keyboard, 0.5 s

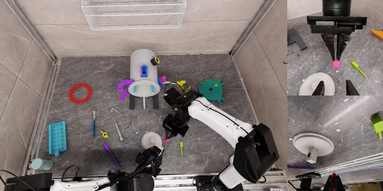R 114 741 172, -29 88 -37, 80 1 -60, 6. L 62 704 107, 56 36 74, 80 -1 -60, 28. Camera 838, 0 89 45, 100 0 0

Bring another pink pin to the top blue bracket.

R> d1 s1 x6
